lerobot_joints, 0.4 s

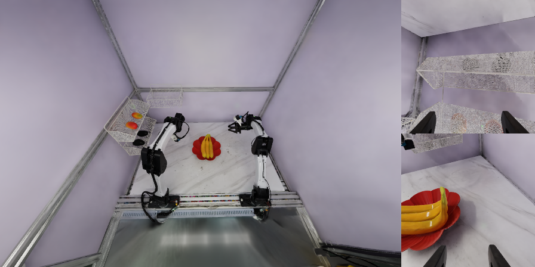R joints -7 149 143 -80 -73 -76, 521 -199 156, 14 95 -28, 97 -19 -16, 42. L joints -15 108 107 -77 -54 102, 407 341 243, 31 75 -58, -93 36 -4, 64. Camera -135 64 872, 64 -1 -77, -2 -100 0
{"right_j1.pos": -7.3, "right_j2.pos": 149.3, "right_j3.pos": 143.2, "right_j4.pos": -79.6, "right_j5.pos": -73.4, "right_j6.pos": -76.1, "right_grip.pos": 45, "left_j1.pos": -14.6, "left_j2.pos": 108.1, "left_j3.pos": 106.7, "left_j4.pos": -76.7, "left_j5.pos": -53.6, "left_j6.pos": 101.8, "left_grip.pos": 68}

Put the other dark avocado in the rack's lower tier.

{"right_j1.pos": -7.3, "right_j2.pos": 149.3, "right_j3.pos": 143.2, "right_j4.pos": -79.6, "right_j5.pos": -73.4, "right_j6.pos": -76.1, "right_grip.pos": 45, "left_j1.pos": -17.9, "left_j2.pos": 109.6, "left_j3.pos": 108.3, "left_j4.pos": -79.6, "left_j5.pos": -50.8, "left_j6.pos": 99.1, "left_grip.pos": 68}
